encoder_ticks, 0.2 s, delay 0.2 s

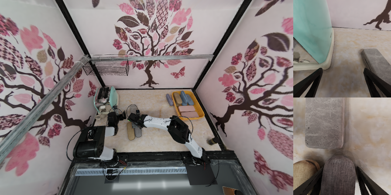R joints 62 133 101 -38 14 51, 281 137 19, 38 18 -91, 17 -98 -13, 75. L joints 3 89 20 44 2 -2, 375 316 71, 90 1 -43, 3 -100 4, 94. Camera -57 60 801, 64 -1 -77, -2 -100 -1
2758,3558,3200,1618,2212,2630,75,2079,3061,2272,2545,2071,2022,94

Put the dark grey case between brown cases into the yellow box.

2758,3539,3181,1625,2218,2645,76,2079,3061,2272,2545,2071,2022,94
